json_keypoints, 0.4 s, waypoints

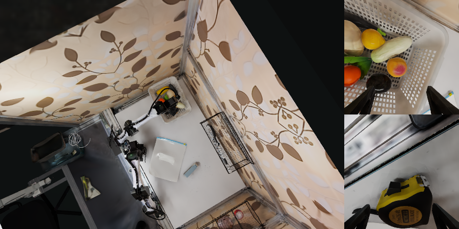R 109 143 32, 1 -2 -100, 50 87 -1, 93. L 521 319 157, 35 -9 -93, 31 -93 21, 78. Camera 421 165 1404, 5 9 -99, 87 -49 0
{"right": {"points": [108.2, 144.5, 152.3, 80.7, 93.8, 33.0, 137.0, 191.5, 31.7]}, "left": {"points": [478.7, 330.2, 268.3, 536.3, 273.5, 166.9, 506.1, 364.4, 146.3]}}

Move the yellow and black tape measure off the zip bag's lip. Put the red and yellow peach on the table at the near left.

{"right": {"points": [115.5, 126.6, 223.6, 86.3, 86.2, 100.6, 149.5, 179.9, 106.9]}, "left": {"points": [483.4, 332.3, 200.2, 525.3, 265.3, 97.3, 509.3, 360.4, 76.2]}}
